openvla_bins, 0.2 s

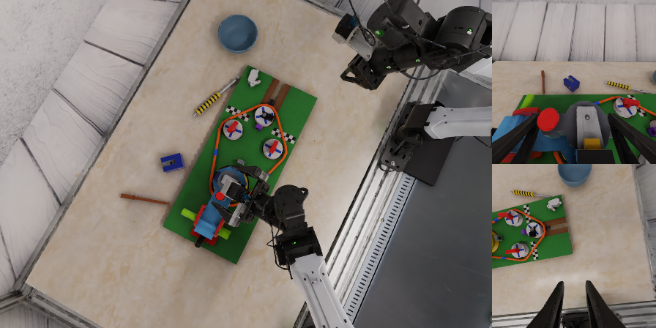R 240 -215 683, -37 -7 92, 61 -77 19, 32. L -46 55 710, -82 -40 41, 47 -88 10, 92. Camera 845, 0 -13 -99

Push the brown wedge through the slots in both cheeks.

128 127 128 134 129 115 87 143 139 126 118 131 126 255
